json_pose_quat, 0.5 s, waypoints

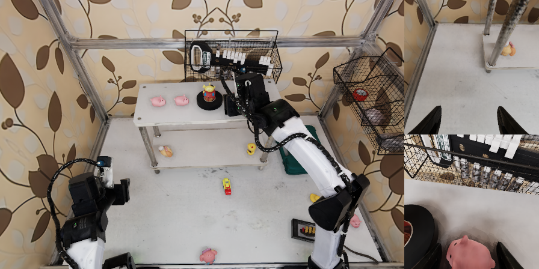R 474 -57 362, 86 16 -49, 19 -98 1, 63. L 246 336 216, 81 0 -59, 0 -100 0, 65. Camera -117 51 882, 64 1 -77, -1 -100 -2
{"right": {"position": [0.474, -0.057, 0.362], "rotation": [0.046, -0.858, -0.084, -0.505], "gripper": 0.063}, "left": {"position": [0.246, 0.336, 0.216], "rotation": [0.000, 0.891, 0.000, 0.453], "gripper": 0.065}}

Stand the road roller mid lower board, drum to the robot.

{"right": {"position": [0.458, -0.059, 0.420], "rotation": [0.068, -0.825, -0.062, -0.558], "gripper": 0.064}, "left": {"rotation": [0.000, 0.892, -0.002, 0.452]}}
